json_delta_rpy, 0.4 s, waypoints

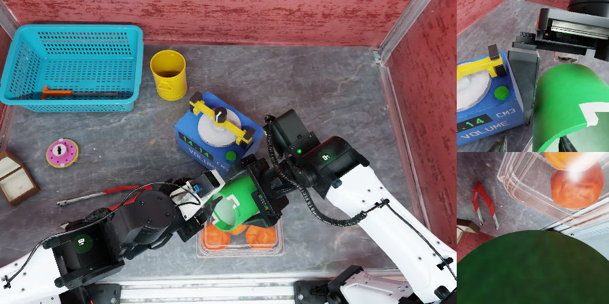R 183 -56 201, -17 65 -74, -84 -49 -24, 83. L 190 -2 242, 55 -69 -47, -81 -57 -11, 34. Camera 13 2 851, 39 -6 -92, -2 -100 6

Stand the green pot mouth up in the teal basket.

{"right": {"grip": 0.87}, "left": {"position": {"x": -0.4, "y": 0.3, "z": -9.3}, "rotation": {"roll": 0.4, "pitch": 0.7, "yaw": -0.2}, "grip": 0.39}}
